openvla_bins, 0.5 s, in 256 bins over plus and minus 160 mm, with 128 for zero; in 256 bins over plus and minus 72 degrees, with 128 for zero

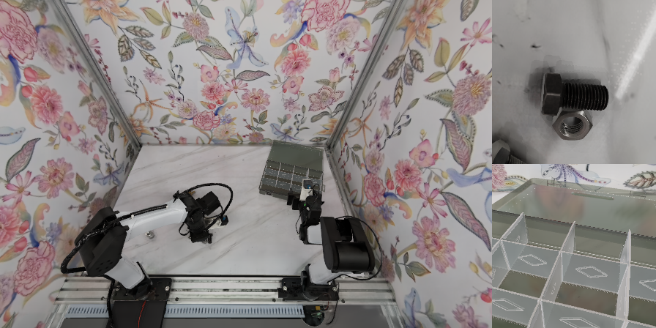R 251 121 933, 7 -54 84, 100 2 -7, 95. L -182 291 848, -1 64 77, 32 73 -61, 38. Camera 899, 0 -64 -77

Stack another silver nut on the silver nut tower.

128 128 128 128 128 128 255 131 134 139 129 129 127 104
